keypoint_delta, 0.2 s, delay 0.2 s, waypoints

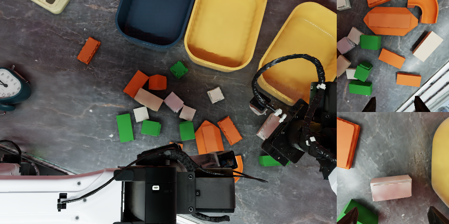R 263 677 63, -5 98 21, 63 -14 77, 81. L 19 598 -20, 13 98 14, 27 10 -96, 47. Camera 743, 2 99 15, 100 -2 0

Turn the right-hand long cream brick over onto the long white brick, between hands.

R543473442438445639457387610 L571571470452499468530509458
